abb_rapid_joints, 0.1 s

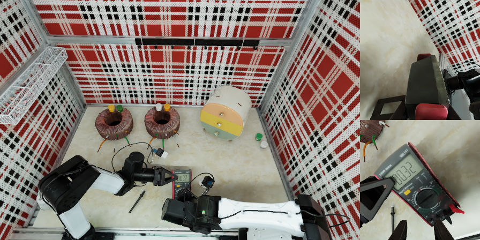R joints 82 71 50 -51 38 111, 140 -73 152, 63 14 -76, -41 -77 -49, 30. L joints -36 101 29 50 48 -39, 235 -22 110, 6 -97 -24, -55 -24 80, 35. Camera -117 -48 887, 66 1 -76, 2 -100 1
T_ROB_R: MoveAbsJ [81.7,71.2,49.7,-51.3,37.6,110.7], vmax, fine, tool0;
T_ROB_R: g_MoveTo 30.1;
T_ROB_L: MoveAbsJ [-35.8,100.6,29.3,50.0,48.1,-38.7], vmax, fine, tool0;
T_ROB_L: g_MoveTo 35.4;

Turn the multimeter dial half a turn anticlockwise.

T_ROB_R: MoveAbsJ [82.7,71.9,51.1,-54.5,38.1,112.7], vmax, fine, tool0;
T_ROB_R: g_MoveTo 29.6;
T_ROB_L: MoveAbsJ [-36.2,100.0,29.4,57.5,49.6,-40.0], vmax, fine, tool0;
T_ROB_L: g_MoveTo 0.0;
